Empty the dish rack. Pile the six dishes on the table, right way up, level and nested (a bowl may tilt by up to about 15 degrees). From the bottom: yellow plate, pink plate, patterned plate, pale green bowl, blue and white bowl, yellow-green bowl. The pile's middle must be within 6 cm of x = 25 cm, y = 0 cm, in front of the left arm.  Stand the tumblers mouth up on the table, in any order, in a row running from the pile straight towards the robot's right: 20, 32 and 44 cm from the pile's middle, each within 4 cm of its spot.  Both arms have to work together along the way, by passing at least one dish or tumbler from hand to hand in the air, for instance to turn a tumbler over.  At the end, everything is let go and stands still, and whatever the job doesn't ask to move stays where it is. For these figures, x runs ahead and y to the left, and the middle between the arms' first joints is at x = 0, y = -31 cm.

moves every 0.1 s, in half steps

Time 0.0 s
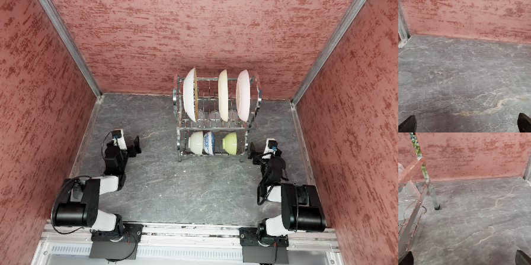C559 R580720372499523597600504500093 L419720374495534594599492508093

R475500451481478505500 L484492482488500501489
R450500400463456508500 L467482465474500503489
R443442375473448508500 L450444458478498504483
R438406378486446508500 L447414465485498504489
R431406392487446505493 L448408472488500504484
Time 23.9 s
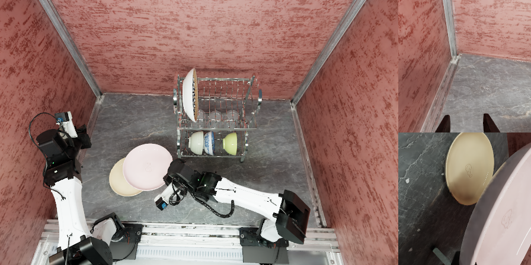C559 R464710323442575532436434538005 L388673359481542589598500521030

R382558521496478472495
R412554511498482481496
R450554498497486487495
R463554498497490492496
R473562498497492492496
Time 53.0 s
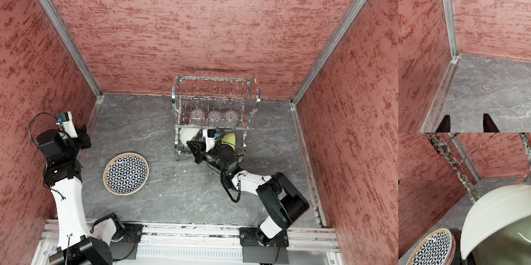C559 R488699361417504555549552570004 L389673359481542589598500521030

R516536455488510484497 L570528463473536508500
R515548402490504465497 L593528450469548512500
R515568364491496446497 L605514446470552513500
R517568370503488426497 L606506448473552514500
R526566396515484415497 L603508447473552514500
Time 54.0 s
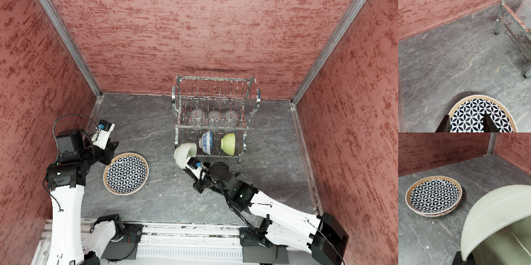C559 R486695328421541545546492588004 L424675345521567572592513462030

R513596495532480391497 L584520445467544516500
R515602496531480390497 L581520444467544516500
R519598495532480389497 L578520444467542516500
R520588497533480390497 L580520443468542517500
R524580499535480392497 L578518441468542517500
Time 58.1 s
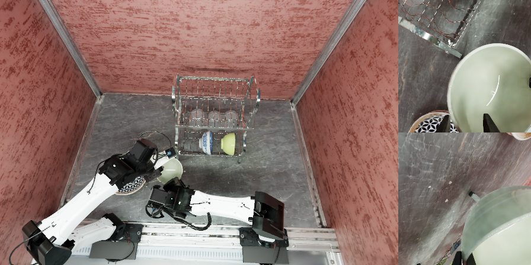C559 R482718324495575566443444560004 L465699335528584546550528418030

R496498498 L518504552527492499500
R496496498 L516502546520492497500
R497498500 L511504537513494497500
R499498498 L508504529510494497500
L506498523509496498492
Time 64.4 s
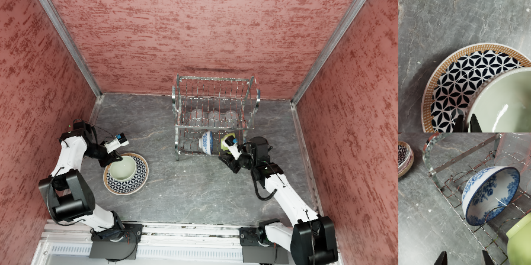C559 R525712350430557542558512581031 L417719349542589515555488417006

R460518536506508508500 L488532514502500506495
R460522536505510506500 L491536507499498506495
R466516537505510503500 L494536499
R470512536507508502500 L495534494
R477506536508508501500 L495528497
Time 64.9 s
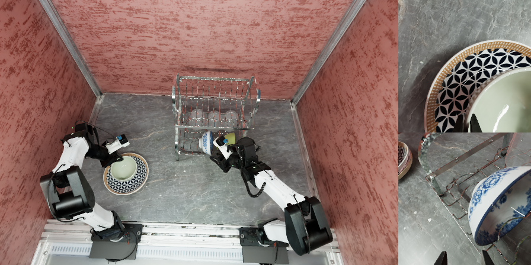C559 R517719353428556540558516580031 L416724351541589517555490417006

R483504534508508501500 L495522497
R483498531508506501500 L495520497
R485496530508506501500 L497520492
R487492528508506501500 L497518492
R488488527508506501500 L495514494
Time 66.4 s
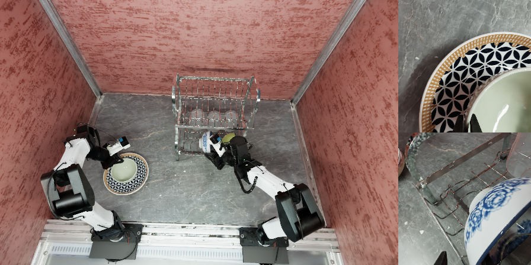C559 R511722358429556543559514580031 L415727350540590515555489417006

R502496506
R502500503
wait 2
L500498503
L498498504
R500500500500500500469 L500498503503500500514
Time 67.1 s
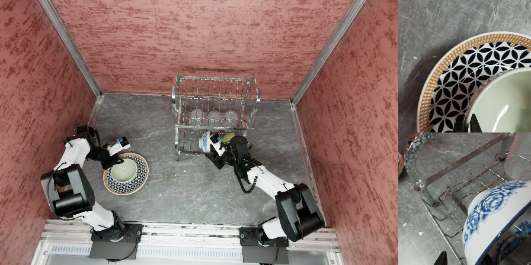C559 R511722358429556544560514579022 L415727350540590514555489417007

R500500500500500500469 L500498503503500500509
R499500498500500500488 L498498504503500500506
R499498498500500500494 L498498504
R499498498500500500494 L498498504
R499498498500500500494 L498498504
L501498504
L496488498500500500500
L493476491499502498500
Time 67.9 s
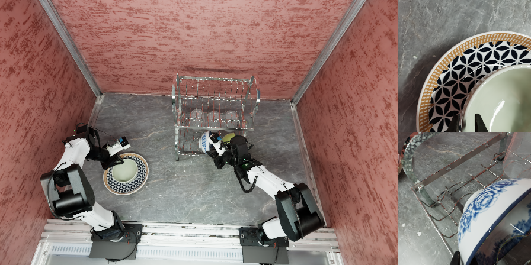C559 R512722359429556544560514579007 L415727349540590514556488418014

R492484503504498515494 L492466483496502498500
R485470507506498531494 L493458478493504498500
R485468507508498539494 L485440487500504500515
R487466505510496543494 L474426500504502502515
R488464504512494544494 L478442502505502503509
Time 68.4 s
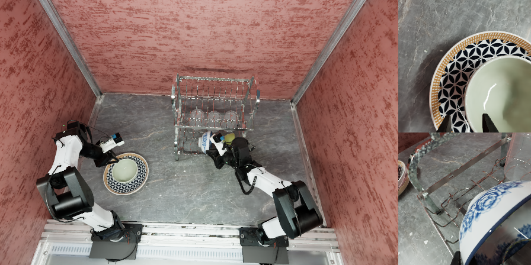C559 R510721359423546545559523577006 L410718350540590516557489419028

R489464506510494543495 L492466496
R491466505511494540496 L505490486
R494468502511496537496 L503498488
R496468501511496534497 L501498492
R496466498510496533497 L501498494
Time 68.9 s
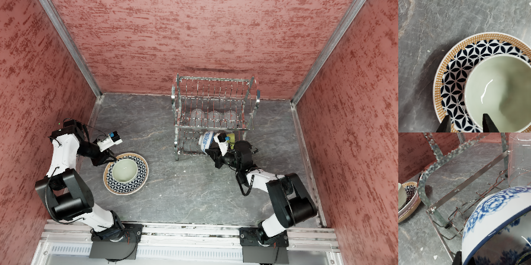C559 R509719360416531546554535576004 L410715349540590515556489418029

R493476495505496526497
R494488492502496522497
R491480489501494514497
R489470489501494507497
R485448487504494505497
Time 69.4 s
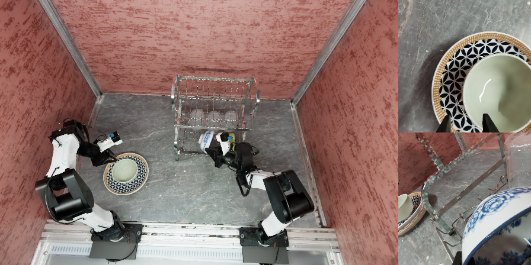C559 R508718361415525547553542574004 L410715348540590515555489418029

R482428486505492503497
R481404489512492503497
R485390494521494504497
R492414496518496504497
R495446497517496502497
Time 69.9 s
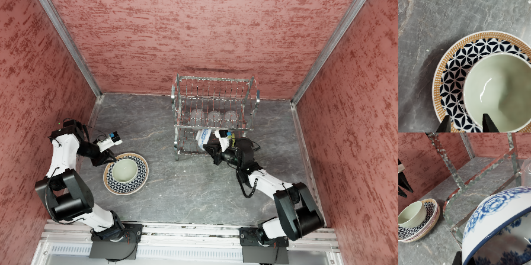C559 R505705359413523545550541576004 L410715348540591515555489417029

R500472500511498501497
R500478500511498501497
R498474501514498502497
R498472501514498502497
R500472503514498502497
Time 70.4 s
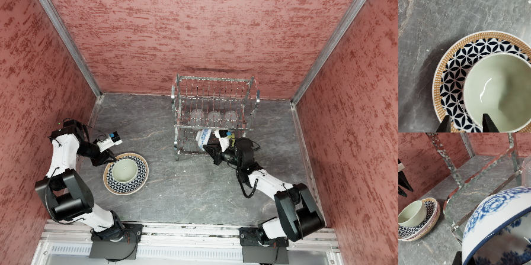C559 R505706359414524544550542576004 L410715348540591515555489417029

R500472503514498502497
R500474503512498503497
R500476503511498501497
R498482501507498502497
R498488501
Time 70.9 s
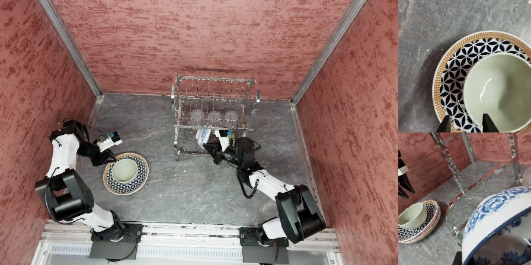C559 R505703359413521545549538578004 L410715348540591515555489417029

R497496500
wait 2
R500504500
R501504502
R500504500
hold
R500504500
R501504502
R501504502
hold
R509528473490506485497 L522480493502496499500
R518550445481512472497 L548460483502494499500
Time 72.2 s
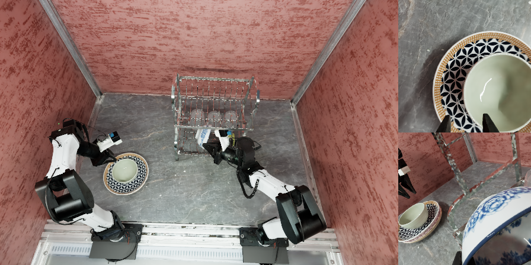C559 R505702359413521544549538579004 L410714348540591515556490418029

R520542408490510455497 L566444474503492498500
R518538380500504442497 L575444467500494497500
R520536383517498428497 L573452461496492495500
R528542399530496418497 L573460461493492495500
R525554428537496410497 L572460462493490495500
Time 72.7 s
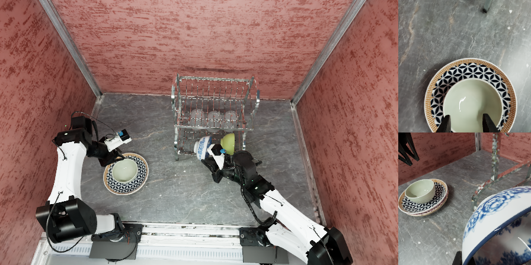C559 R503696338418536545553514584004 L424700344537590523556498417029

R517550446543494408497 L569458464495490497500
R501546472547492407497 L565456470497490500500
R491540489551492409497 L562452475500490500500
R484542502552492411497 L560448479501488502500
R483548508554492410497 L558448480502488503500
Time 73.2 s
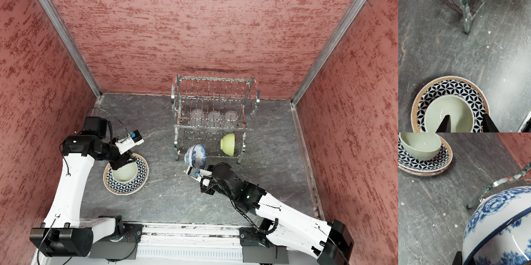C559 R498701327434557549536467587004 L439689338538589526556500417029

R485546510554492410497 L556448481502488503500
R485538510557492410497 L555450483502486503500
R483532511558492412497 L560446486507492502500
R483530511559492413497 L568442490512498499500
R483530511561492412497 L550468502510496500500
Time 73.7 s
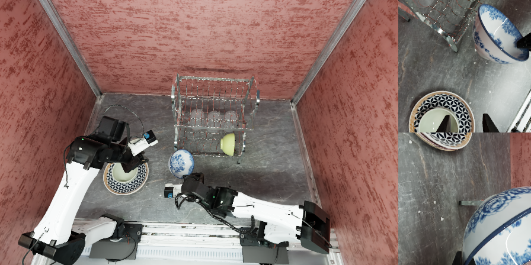C559 R486708325458566562494430571004 L455676332539587531553506415029

R485528510562492411497 L527498515506492501500
R481530505557492417497 L512524521500490503500
R477532500551492422497 L510536525500492503500
R497524505538498442497 L507534522
R518516514528506461497 L508524519
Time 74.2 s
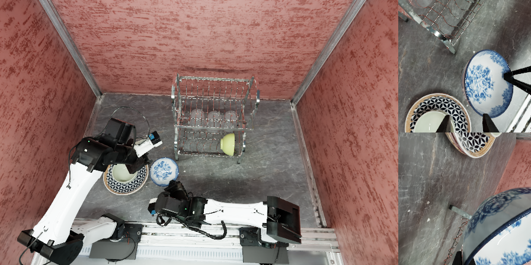C559 R475713322471562573458423548004 L457678332537587531555506417029

R538506519519510472497 L506514521
R538504519517512479497 L506512518
R536506517514512479497 L505514516
R535506516514512482497 L505514516
R531508514510510484497 L505512513
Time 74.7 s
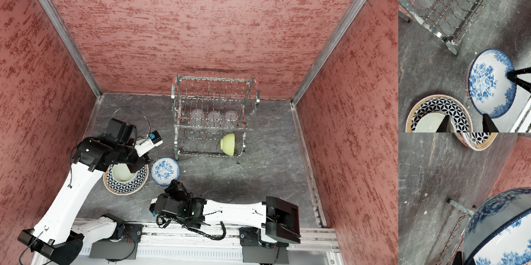C559 R478713323476560576454423545004 L457678333537587532556507417029

R524506512509508488497 L503506510
R516506508505506491497 L503506508
R511506504503504495497 L501506504
R507506502 L500504500
hold
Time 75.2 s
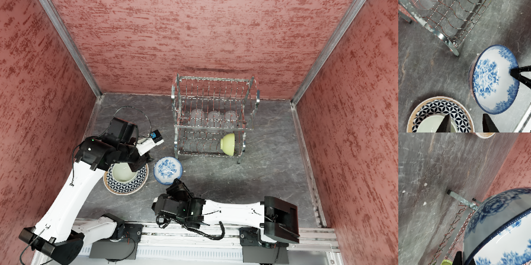C559 R480713324481558579452424544004 L458679334537587533556507418029

hold
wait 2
L523526513513498500500
L545550528528496501500
L552564525530498502500
L546548530531498501500
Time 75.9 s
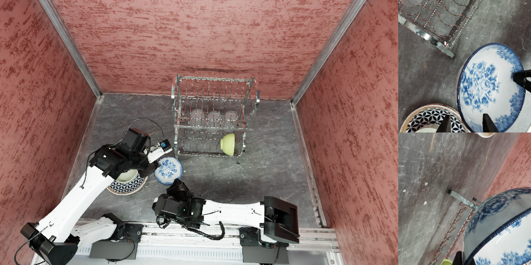C559 R481714324481558579451424544004 L464691333534587535553513416029

L532520538526496497500
L521510537520494497500
L512504531515494496500
L510508523509496498500
L507506515504498499492
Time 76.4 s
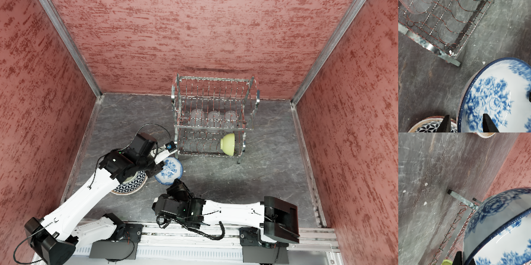C559 R481714324481558579452424544004 L467695337533584542554520418028

L506500511503498498492
L503498508503498498495
L502496506
L502498506
L501496504
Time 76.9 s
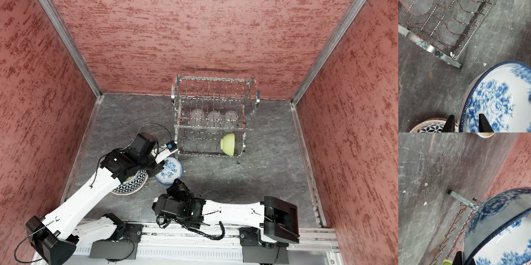C559 R481714324481558579452424544004 L468695338533584543554520418022

L501498504503500500478
L500498503503500500478
L503500498499502498492
R504502499 L503502490497506500494
R504502499 L503502490497506500494
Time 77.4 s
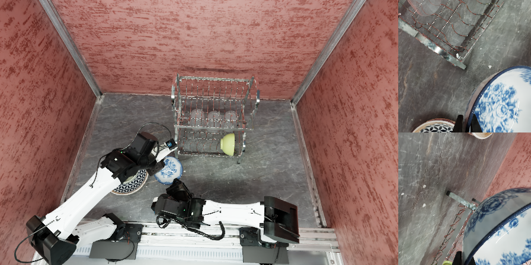C559 R480713325480558579454423544004 L467695339532583546557522421006

R504502499 L503502490497506500494
R504502499499500496519 L503502490497506500494
R504502499499500496519 L503502490497506500494
R504504499501500494514 L503500490
R503504500 L501492504
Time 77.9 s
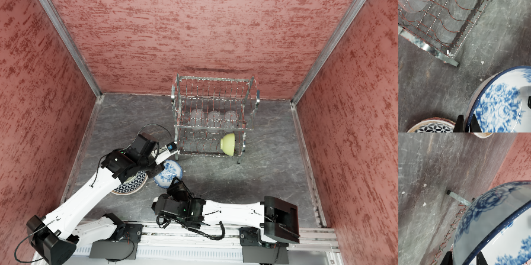C559 R480713325480558579453423544021 L467697337533585540553519417005

L500488513506496498495
L500488513506496498495
R501486469493500508500 L500488513506496498495
R502470438486500518500 L500488513506496498495
R542470457472510542500 L468490502484484482495
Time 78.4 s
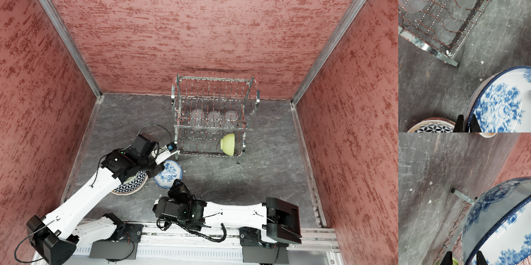C559 R482712320479559578455424546021 L467697337534585540553518417005

R577474485460518562500 L436494489460472468495
R614496520449526571500 L399494495451462460495
R618516527443526573500 L390496492451462460495
R596522519439520578500 L387512492456468463495
R580520511438514584500 L385524493462476464495
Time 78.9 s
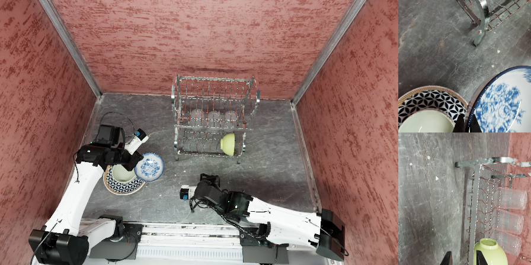C559 R509710326469567567499429570021 L441699341538586534579489439005

R571510510439512588505 L382540498464478467495
R566504510442508591505 L383548500467480467495
R564496514445508592500 L406542500475488471495
R564494516450506592500 L427532501482492474495
R567492521453508593500 L459522496490500477495
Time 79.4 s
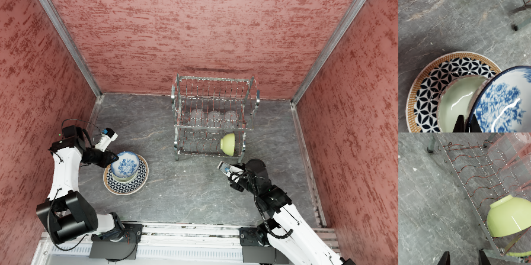C559 R536711336453565560551464578026 L414710345541587527587472459005

R570492524457508592500 L479516493494504479495
R577488537465512585500 L492518486492504481495
R583490547469518580500 L496520485492502481495
R540488542482508562500 L506514485491502482495
R497474538499496544500 L516506485494502482495
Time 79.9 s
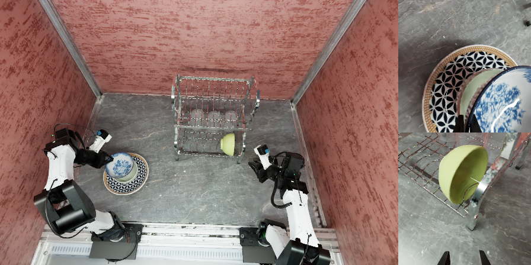C559 R559716345445559560578509562026 L408715345542587527587471459005

R453474524508482529500 L522502483491502482495
R446484519507480522500 L524500482491502482495
R454488513505484519500 L525500480490500480495
R467486506505488516500 L525500480490500480495
R476486501504490515500 L522500483491500482495
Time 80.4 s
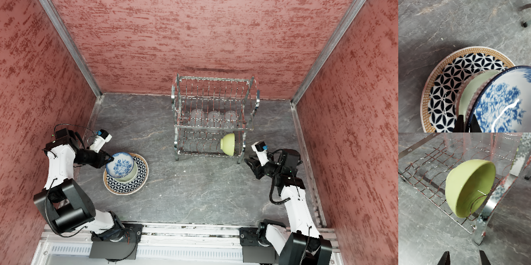C559 R555714348440555559575512565026 L409715345544586527586469459005

R476490498503488513500 L518500484492500486495
R475492497503488513500 L512500486493500491495
R476492496503488513500 L510500490496500495495
R479492496501490512500 L505502493
R484496495500492510500 L502502496
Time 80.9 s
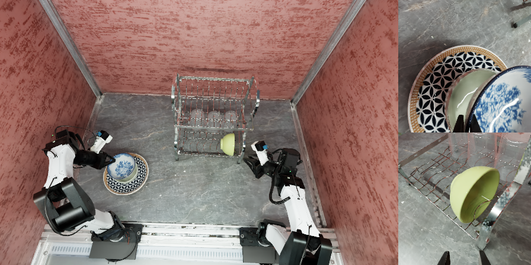C559 R553713348437551558573514567026 L410715344549584524584463460005

R488500494499494506500 L500504497
R493502495
R498504497
R500504497
R502504499
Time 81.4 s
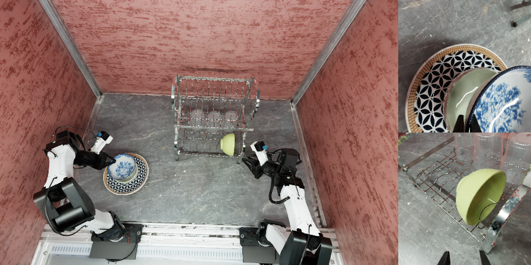C559 R551713348434550556571516569026 L411715343549584524584462460005

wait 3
R493502513502504503500 L491508507500500510495
R484504528507508505500 L483518514501500517495
R476512534506510508500 L483524514501500517495
R478514537507512505500 L485530510500498516495
R481512540505512503500 L491532505497498510495
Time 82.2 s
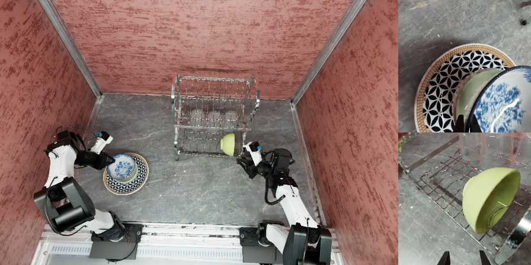C559 R545717350431547555569520569026 L409718344545586525585467459005

R480512543506510501500 L493530501496498508495
R483508544507510499500 L494524502498500507495
R488506540506510498500 L492520503497500505495
R493502536506510498500 L494518502497500505495
R496502534506510498500 L496520501497500505495
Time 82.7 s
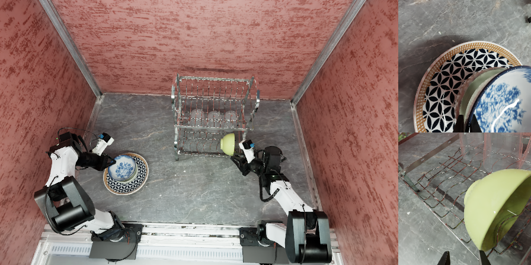C559 R540721354431547554569522569026 L409720344545586526585468459005

R499500531508510497500 L494518499494498505495
R501496530508510497500 L496514501494498505495
R498496527508508497500 L494510502497500505495
R497500525505506496500 L494510502497500505495
R499500521505506496500 L496510501495500504495
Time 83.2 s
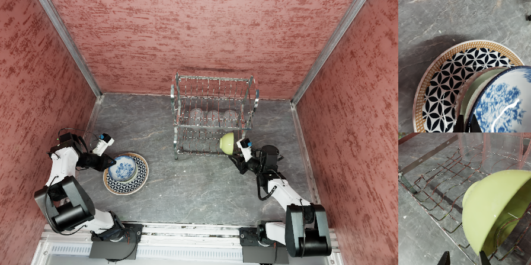C559 R538722356431546555569521569026 L409721344544586525586468460005

R502500519503506498500 L496510501495500504495
R505498516502508496500 L496508501495500504495
R505498516502508496500 L497504502
R507498515502508496500
R507498515502508496500
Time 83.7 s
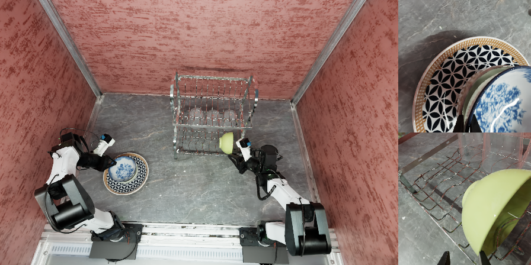C559 R538722356432547556570521569026 L409723344543587523586468460005

R507498515502506496500 L497498502
R504492512 L497498502
R503488510 L497498502
R502486509 L497498502
R501488504 L497498502
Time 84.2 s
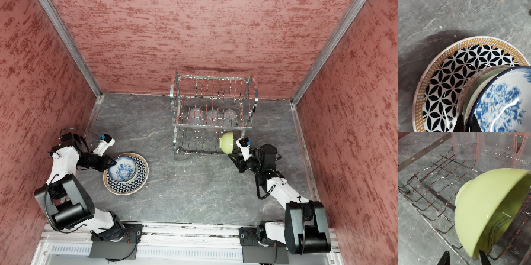C559 R539723358434548557572519567026 L409723344543587523586468460005

R500492503 L497496502
R500494500 L497496502
R500496500 L498496501
R500496500
R500496500
R500496500
R497496500
R497496500
R499496498
R500496500
R499496498
R497496502 L500500500500500500514
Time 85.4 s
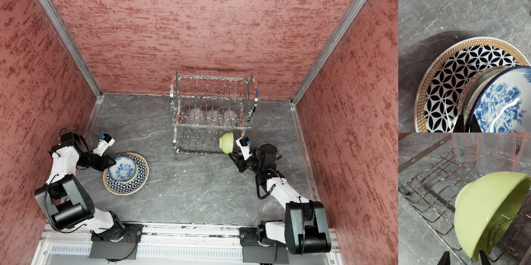C559 R539722358434548558572519567026 L409723344543587523586468460005

R497498505501500502500 L500500500500500500509
R496500508 L497490492499500498507
R497504510 L495482484497502500500
R497508510 L494472477495504497500
R496514508494502499500 L495468471495504497500
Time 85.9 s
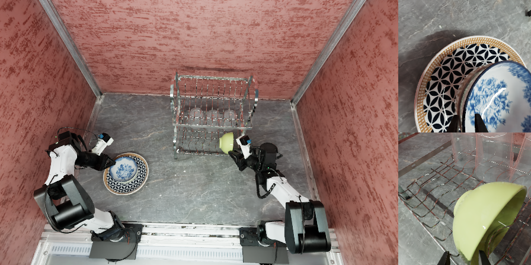C559 R539720360434546559572517568026 L408720343544587522586467461014

R497516505494502499500 L481450479500502500515
R497514502494502499500 L470434491505500503515
R500516500494504499500 L474446495507502505509
R501516502494504499500 L488470491
R501516502494504499500 L505496484
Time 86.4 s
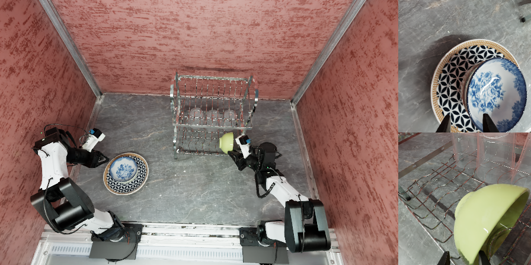C559 R538721360433546559571517568026 L403710343542587524587469461029

R503516500494504499500 L505502486
R503512500 L503504490
R503506500 L501504492
R502504499 L499504493
R500504497 L499504493
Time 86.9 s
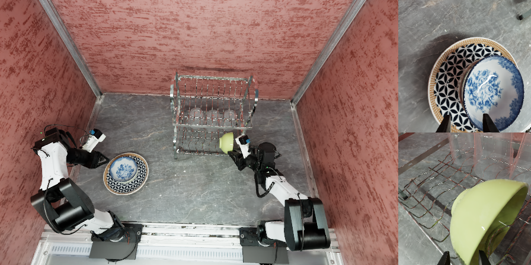C559 R538722361434547559573518566026 L404710342543587524586469459029

R500504497 L501506494
R500504497 L501506494
L499506496
R500504497 L499504498
R500504497
